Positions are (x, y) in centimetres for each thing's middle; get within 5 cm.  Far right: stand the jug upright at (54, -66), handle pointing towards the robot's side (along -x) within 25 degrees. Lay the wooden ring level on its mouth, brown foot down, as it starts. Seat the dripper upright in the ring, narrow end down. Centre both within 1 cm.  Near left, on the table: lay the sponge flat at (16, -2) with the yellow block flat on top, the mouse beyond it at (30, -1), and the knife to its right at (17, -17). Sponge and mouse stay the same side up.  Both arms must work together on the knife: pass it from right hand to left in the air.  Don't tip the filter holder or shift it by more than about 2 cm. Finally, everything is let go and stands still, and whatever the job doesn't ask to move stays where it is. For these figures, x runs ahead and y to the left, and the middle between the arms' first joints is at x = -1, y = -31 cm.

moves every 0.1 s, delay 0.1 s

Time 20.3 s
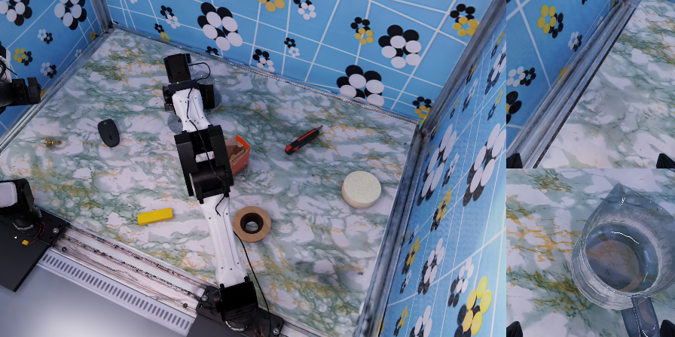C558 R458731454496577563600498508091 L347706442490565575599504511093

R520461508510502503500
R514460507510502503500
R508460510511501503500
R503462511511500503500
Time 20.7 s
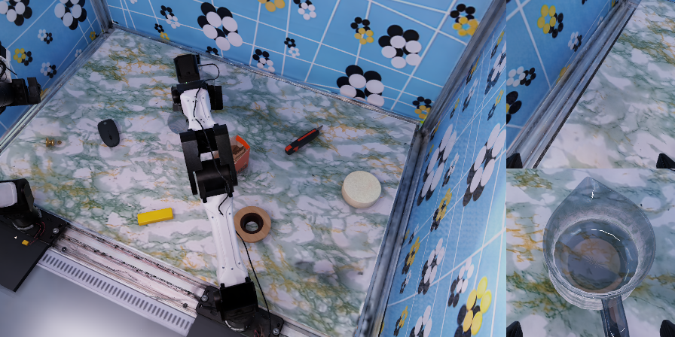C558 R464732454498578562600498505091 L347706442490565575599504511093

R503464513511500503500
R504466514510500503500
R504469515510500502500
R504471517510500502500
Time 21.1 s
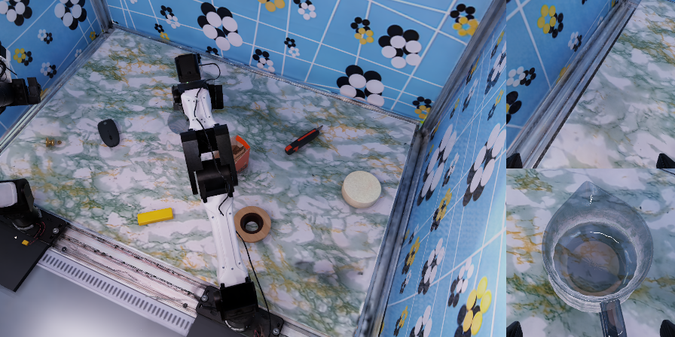C558 R464731455497577563600499506091 L347706442490565575599504511093

R503473516510500502500
R502475514509500502500
R502477513508501502500
R502477512508501502500
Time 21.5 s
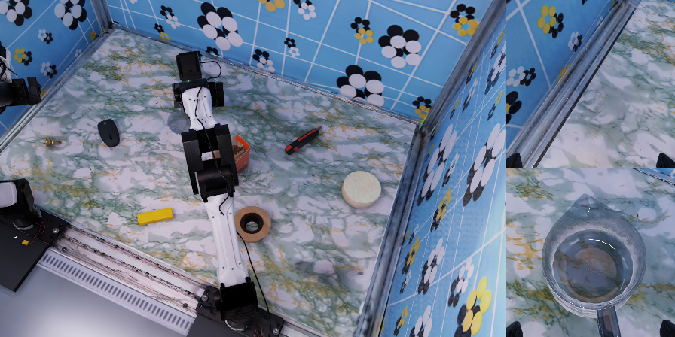C558 R464730456497576565600498506091 L347706442490565575599504511093

R503477512508501502500
R503478511508501502500
R502479510507501502500
R501481507506500502500
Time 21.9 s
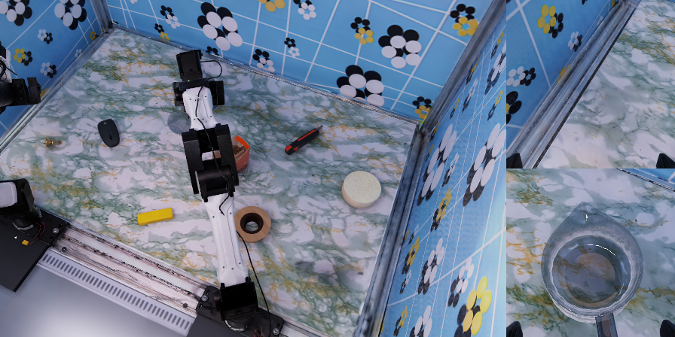C558 R465729458497575566600499506091 L347706442490565575599504511093

R500484504504500502500
R499489501
R500491500
R500491500
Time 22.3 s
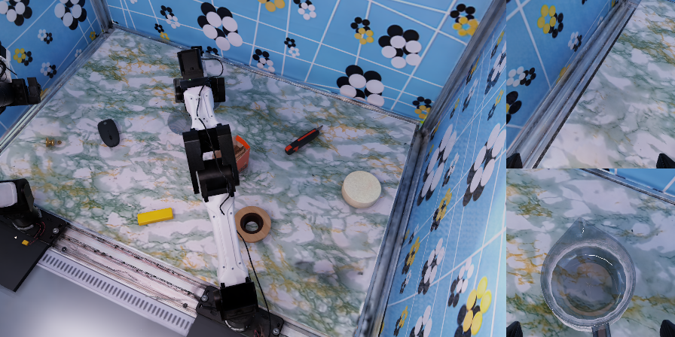C558 R465727459497573569600500505091 L347706442490565575599504511093

R500491500
R500491500
R500492499
R500493499
R500495499
hold
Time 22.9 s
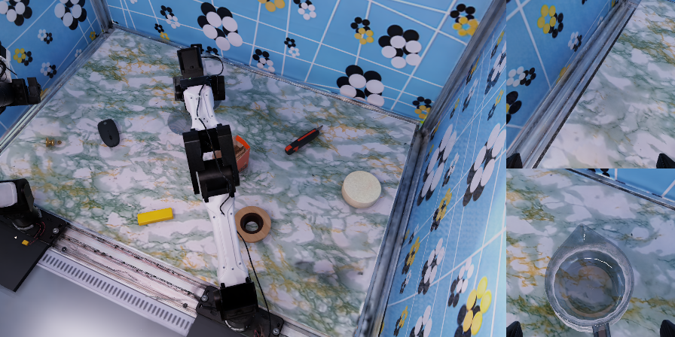C558 R465725460496572570600500505091 L347706442490565575599504511093

R500503499
R500503499
R500503499
R500504499
R500503499
R500503499
R500503499
R500503499
R500503499
R498506503499503500500
R496510507499507500500
R495514511500507500500
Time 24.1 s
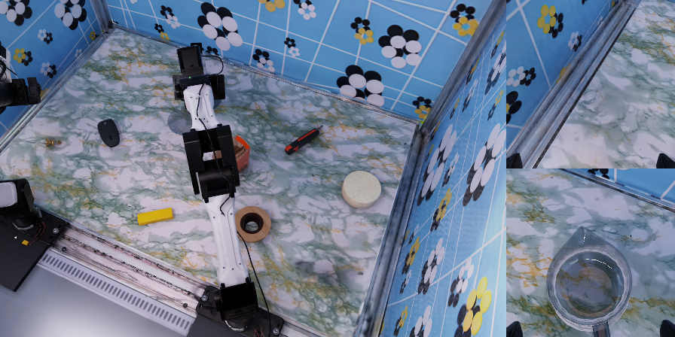C558 R465723460496571570600501505091 L347706442490565575599504511093

R498527512498507499500
R497542510495504498500
R497546511494503498500
R497538507495502498500
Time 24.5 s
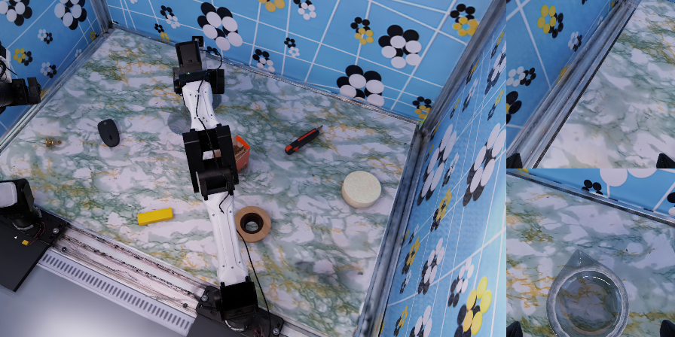C558 R465723465499569572600502499091 L347706442490565575599504511093

R498532506496502498500
R499529506496501498500
R499529507497501498500
R499531505496501498500
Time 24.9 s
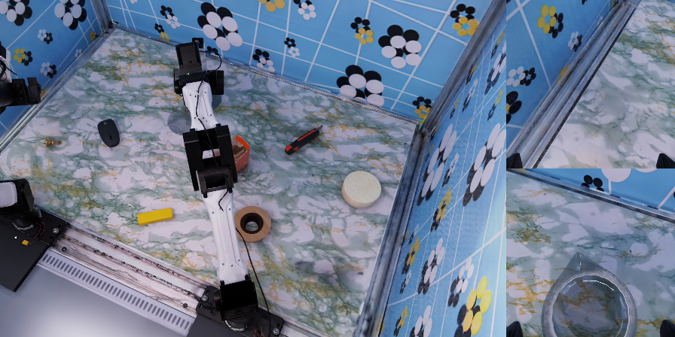C558 R465725467499569573600502499091 L347706442490565575599504511093

R500534503495501498500
R500532505496501498500
R500532506496501498500
R500531505496501498500
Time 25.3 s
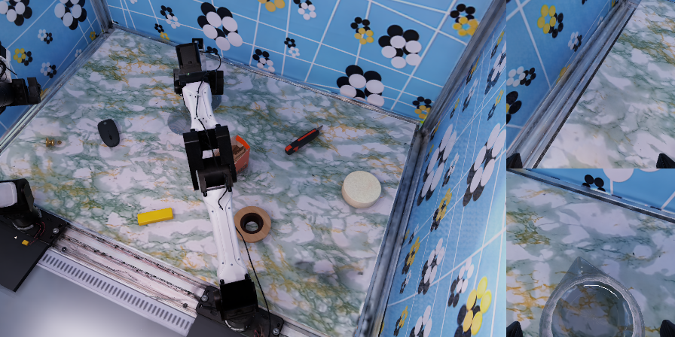C558 R464727469499569573600502499091 L347706442490565575599504511093

R500530502495501498500
R500529499495501498500
R500527498495501498500
R499527499496501498500
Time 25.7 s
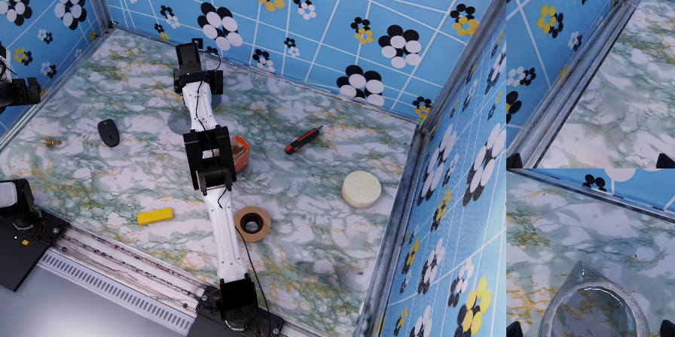C558 R464728470499569572600502499091 L347706442490565575599504511093

R500526499496501498494
R501524499496501498494
R501515500498501499488
R500505500499501499488
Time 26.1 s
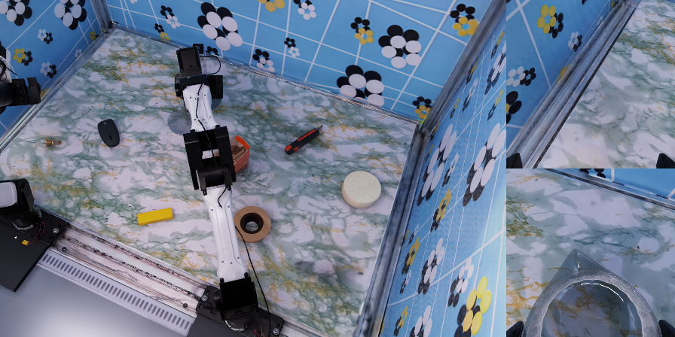C558 R464734469501572570600500499084 L347706442490565575599504511093

R500497501501500500488
R501497501501500500494
R501497501501500500494
R500497500501500500494
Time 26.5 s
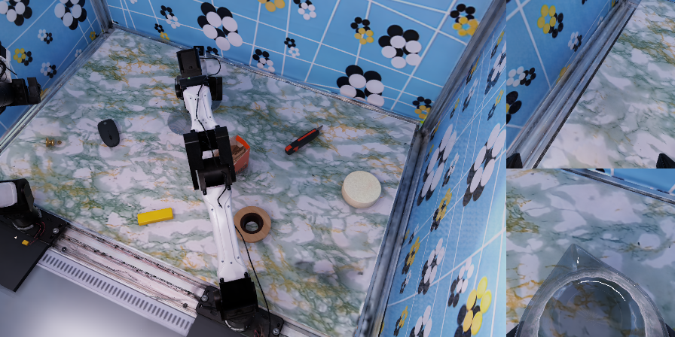C558 R465735469501572569600500498082 L347706442490565575599504511093

R500497500501500500504
R500497500
R500497500
R500498500
R500498500
R501497500
R500498499
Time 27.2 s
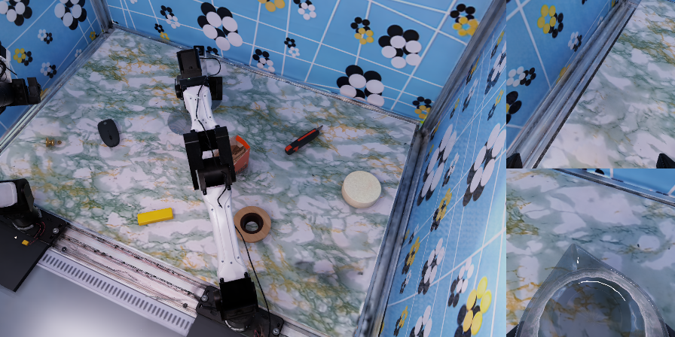C558 R465735470501571570600500498082 L347706442490565575599504511093

R500498498
R500498498
R500498498
R500498498
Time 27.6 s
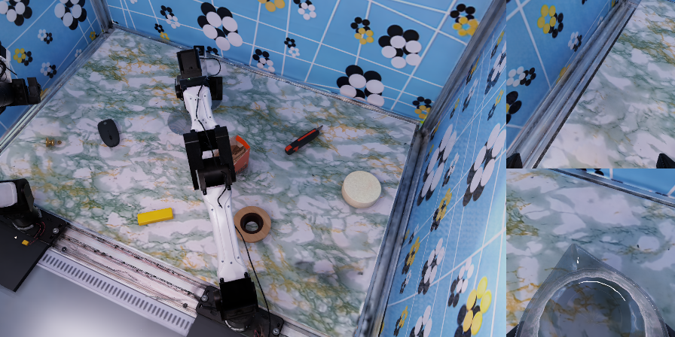C558 R465735470501571570600500498082 L347706442490565575599504511093

R500498498
R500488498
R500477499501500500500
R501464499502500501500
R503451502505500501500
R516436509511502502500
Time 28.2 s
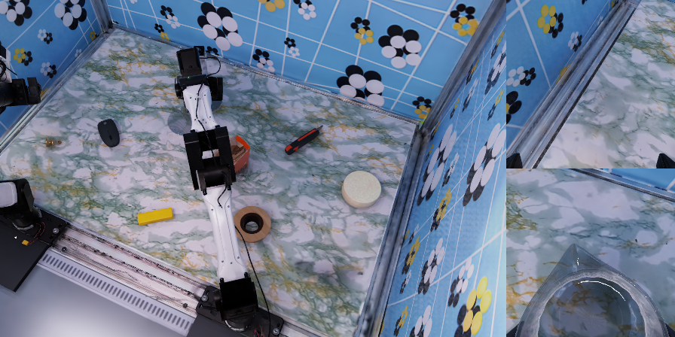C558 R465735468502574567600499498082 L347706442490565575599504511093

R527423516517504503500
R524430516517503503500
R532436516519504503500
R534445516519504502500
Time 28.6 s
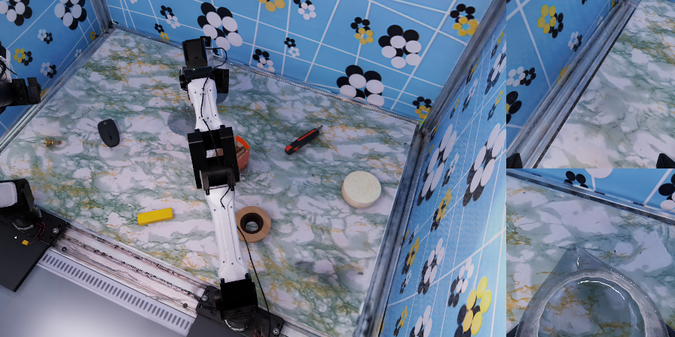C558 R473723469505570572600501493082 L347706442490565575599504511093

R536453516519504502500
R527457517518503502500
R529458514518503501500
R532457511518503501500
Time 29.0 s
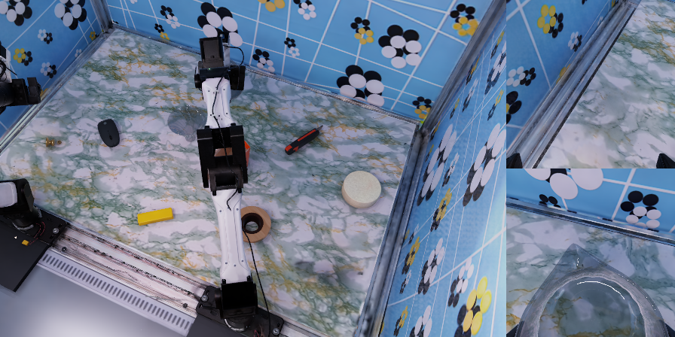C558 R483721469509566574599501487082 L347706442490565575599504511093

R537455509518503501500
R528453512518502501500
R530450509516503500500
R529451503513502500500
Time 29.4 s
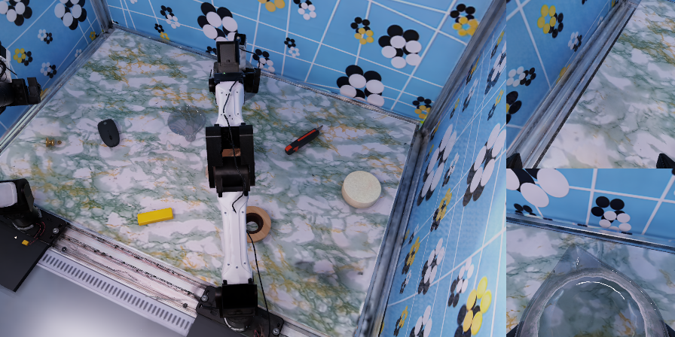C558 R496720468514563577598502481082 L347706442490565575599504511093

R534452497511503500500
R525455499510502500500
R530460496509503500500
R531467491507503500500
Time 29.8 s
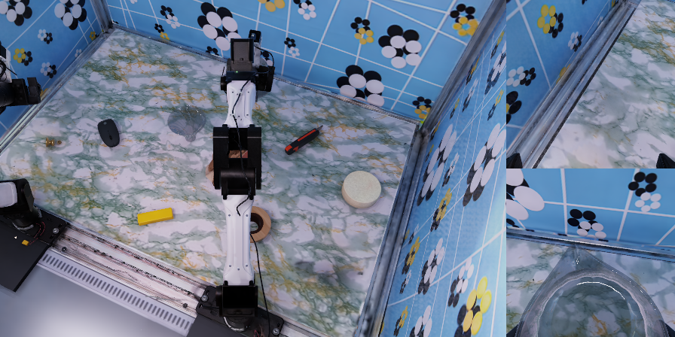C558 R506714465517561577597502476082 L347706442490565575599504511093

R534473485505503500500
R526473491506502499500
R527473491506502499500
R527475489505502499500
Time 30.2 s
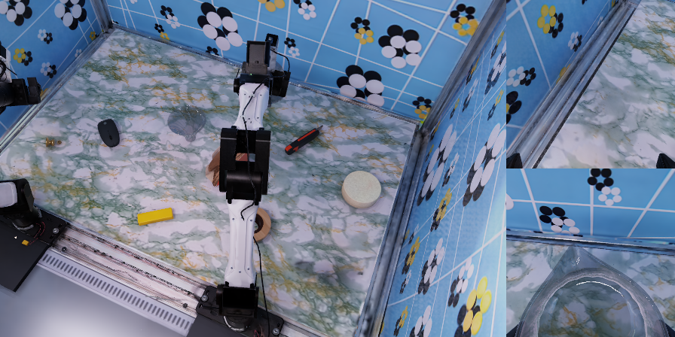C558 R515714459521564574596502471082 L347706442490565575599504511093

R532478484504502499500
R525476490505501499500
R528477489505502499500
R528478488505502499500
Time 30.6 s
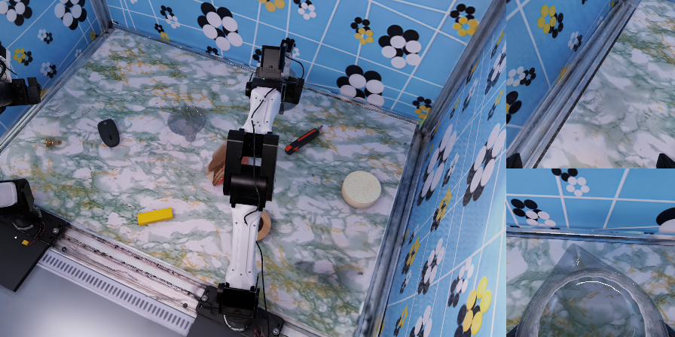C558 R525714453525566571594501466082 L347706442490565575599504511093

R531481484504502500500
R525479490505501499500
R528479489505502499500
R528480488504502499500
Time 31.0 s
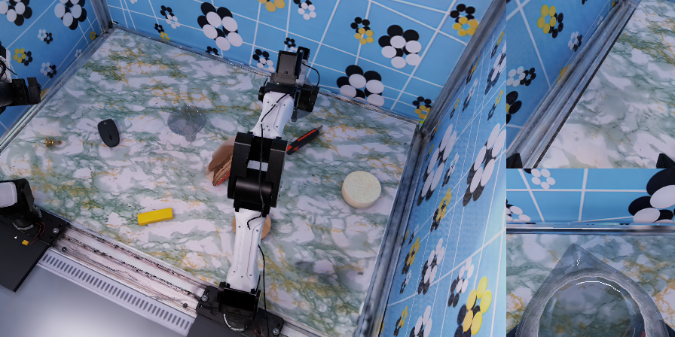C558 R534715446528568568592501462082 L347706442490565575599504511093

R532483484503502499500
R526482489504501499500
R527483487503502499500
R527484487503502499500
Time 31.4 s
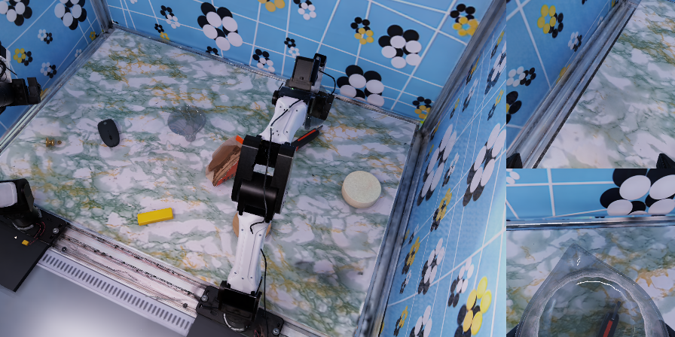C558 R544715439531570564590500457082 L347706442490565575599504511093

R531485483503502499500
R525485488503501499500
R527488487503502499500
R526491486503502499500
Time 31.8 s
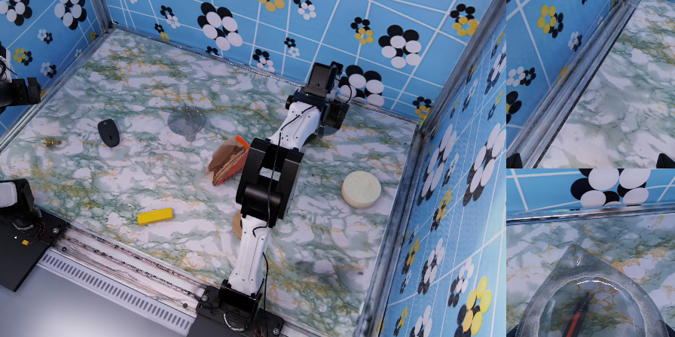C558 R553717432533572561588500452082 L347706442490565575599504511093

R529495482502503499500
R524492489503502499500
R521498491505502498500
R516506493506502497500
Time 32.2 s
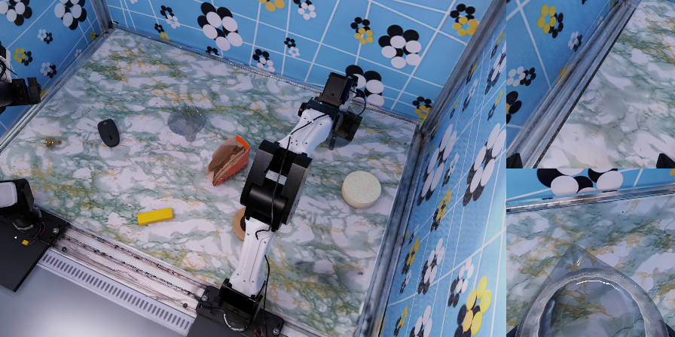C558 R561720425535575556585499447082 L347706442490565575599504511093

R515513493506503497500
R515510500507502496500
R515502508509502495500
R512498513510501495500
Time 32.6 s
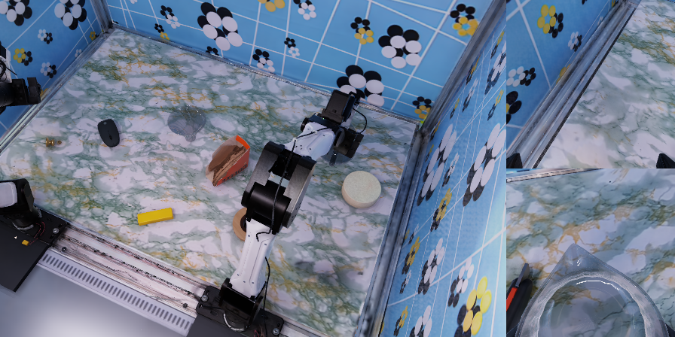C558 R562730418536578552583499445082 L347706442490565575599504511093

R510494514509500495500
R510497513508500496500
R509499513507500496500
R509501512507500497500
